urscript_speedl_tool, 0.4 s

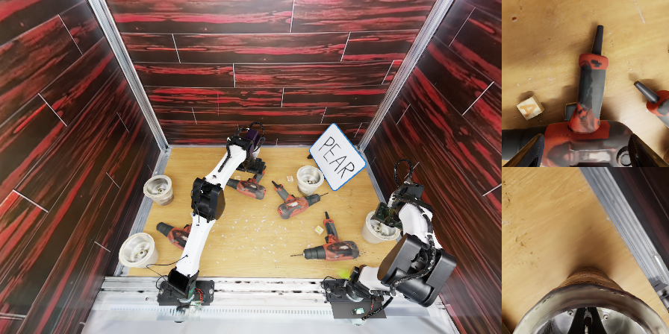R 524 795 372, 18 94 28, 84 0 -54, 4. L 0 789 616, 17 96 23, 94 -9 -32, 75. Camera 897, -1 78 63, 100 1 0

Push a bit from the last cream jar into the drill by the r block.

speedl(in_tool([0.020, -0.044, -0.121, 0.18, 0.07, -0.06]), a=5) # right
rq_move(255) # right
speedl(in_tool([0.027, 0.027, -0.010, -0.08, 0.21, 0.09]), a=5) # left
rq_move(72) # left
